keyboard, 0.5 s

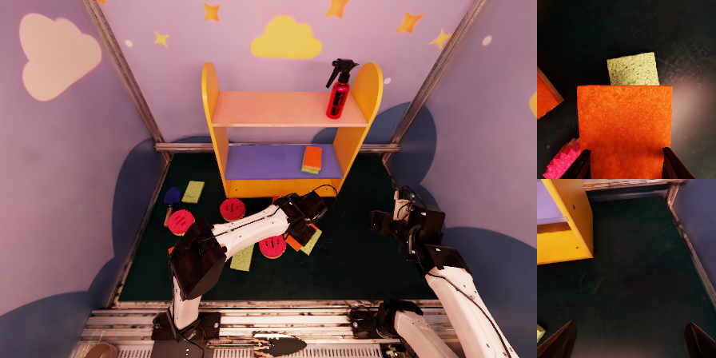R 406 623 345, 11 62 78, 99 0 -14, 96. L 121 701 321, 26 94 23, 70 -2 -71, 55. Camera 799, 1 78 63, 100 -1 0

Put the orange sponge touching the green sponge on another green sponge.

L> d25 f26 w3 q5 x41
